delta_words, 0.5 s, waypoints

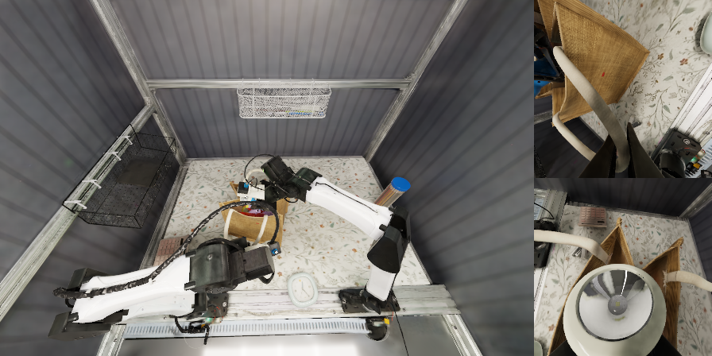R -52 571 345, -65 75 11, 0 -14 99, 33. L -72 581 180, 8 82 56, 27 53 -81, 10. Camera 796, 0 78 63, 100 0 0

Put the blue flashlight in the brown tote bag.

R left 7 up 13 near 2 tipaway 2 ccw 1 tipleft 2 close 33 L right 2 up 2 away 2 tipright 1 close 10
